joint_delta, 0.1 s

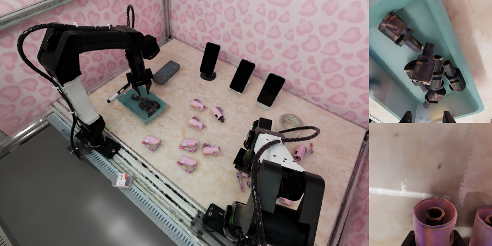R joints 14 75 38 -49 1 13, 197 -261 24, 6 0 -100, 2 -100 0, 30. L joints -8 91 69 -71 7 -58, 257 254 98, -8 -11 -99, 78 -63 1, 28. Camera -169 -224 733, 49 31 -81, 53 -84 0

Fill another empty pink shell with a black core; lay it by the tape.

R496502496476494501470 L503502498491513488501
